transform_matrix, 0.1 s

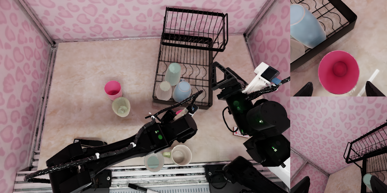R 297 -188 392, 97 23 4, 19 -69 -70, 90. L 208 -99 136, 47 -46 -75, -72 -69 -3, 74. Camera 27 52 860, 38 -1 -93, -4 -100 -1
right matrix: 0.140 0.192 0.971 0.297 -0.688 -0.686 0.235 -0.188 0.712 -0.702 0.036 0.392; gripper: 0.090
left matrix: 0.506 -0.722 0.471 0.208 -0.555 -0.691 -0.463 -0.099 0.660 -0.027 -0.751 0.136; gripper: 0.074

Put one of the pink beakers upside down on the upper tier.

left matrix: 0.539 -0.694 0.477 0.200 -0.540 -0.720 -0.436 -0.086 0.646 -0.023 -0.763 0.142
